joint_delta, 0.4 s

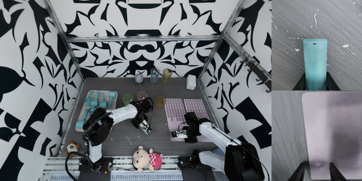R joints 8 67 29 -52 1 -83, 147 -286 18, 0 0 -100, 100 1 0, 41. L joints -48 107 74 -49 7 95, 231 20 50, -1 -17 -98, -60 79 -14, 31. Camera -119 66 887, 62 -1 -78, -1 -100 0

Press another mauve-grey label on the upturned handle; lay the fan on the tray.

R499527494516498500501 L515391387674538359488
